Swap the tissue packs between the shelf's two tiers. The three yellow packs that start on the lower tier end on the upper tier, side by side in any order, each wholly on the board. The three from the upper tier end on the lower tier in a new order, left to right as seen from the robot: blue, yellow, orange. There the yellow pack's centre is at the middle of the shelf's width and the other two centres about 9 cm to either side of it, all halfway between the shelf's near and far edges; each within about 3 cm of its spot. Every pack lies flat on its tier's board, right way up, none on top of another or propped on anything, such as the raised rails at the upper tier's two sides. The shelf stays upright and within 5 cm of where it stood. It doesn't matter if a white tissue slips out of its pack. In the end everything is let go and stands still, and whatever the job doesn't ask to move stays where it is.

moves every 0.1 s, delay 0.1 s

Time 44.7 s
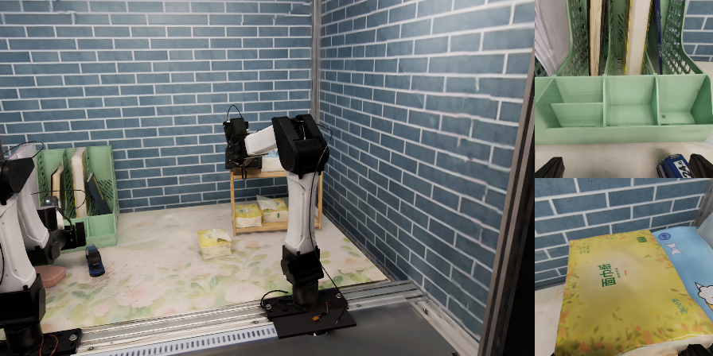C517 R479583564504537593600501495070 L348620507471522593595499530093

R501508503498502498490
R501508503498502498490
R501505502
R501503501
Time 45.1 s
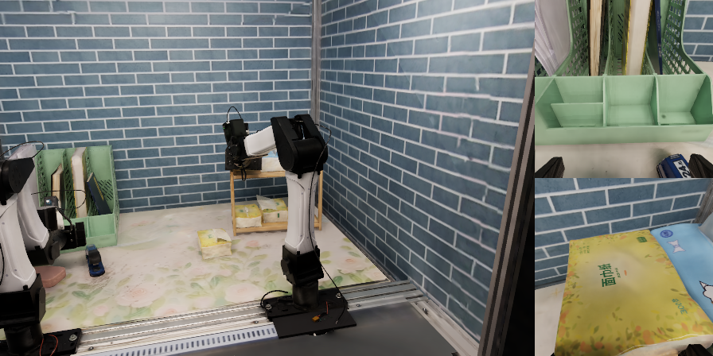C517 R479584564505537593600500495070 L348620507471522593595499530093

R501502501
R501502500
R501502499
R501502498
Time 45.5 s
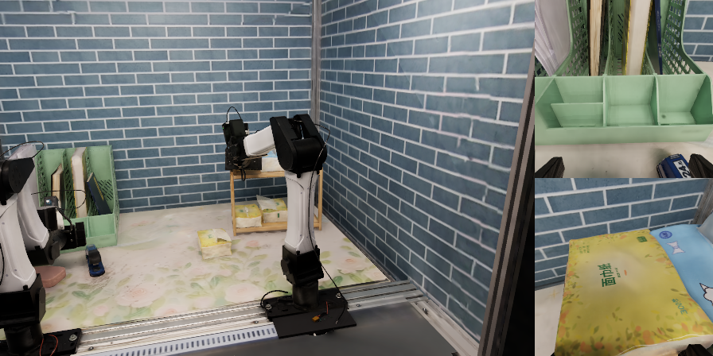C517 R479585565506537593600500494070 L348620507471522593595499530093

R501502498
R501502498
R501502499
R500502499
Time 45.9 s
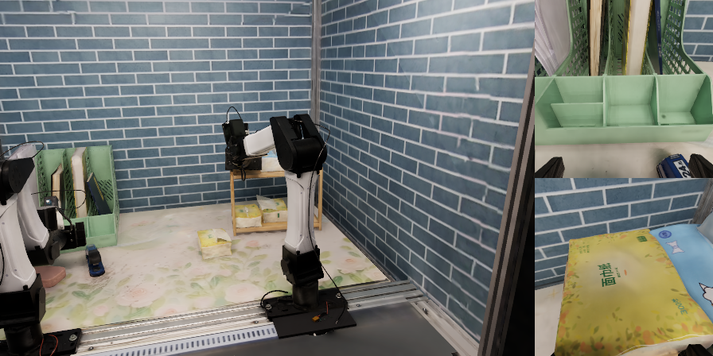C517 R479585565506537593600499494070 L348620507471522593595499530093

R500502499
R500502499
R500502499499499500518
R500501499500500500518
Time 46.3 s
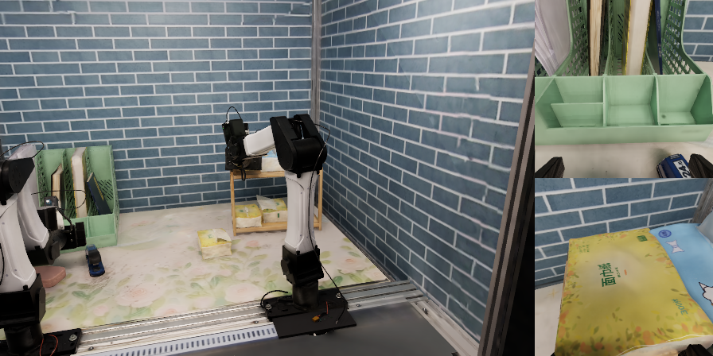C517 R479585565506538592600499493071 L348620507471522593595499530093

R500501499500500500515
hold
R499498501
R499498501
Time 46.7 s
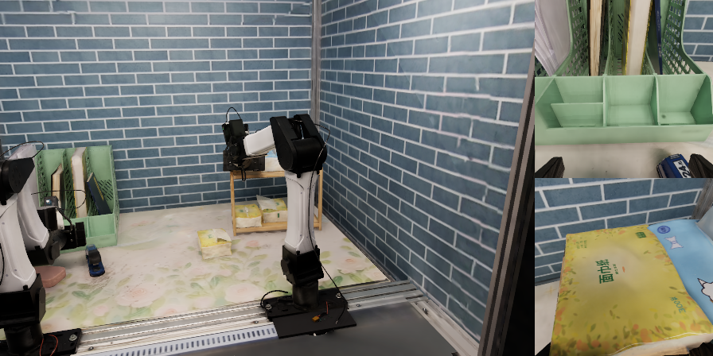C517 R480586564507539592600498493087 L348620507471522593595499530093

R497490496503499502500
R495483491504499503500
R497483484504500503500
R500483477503501502500
R502487471
R503493469
R505495464
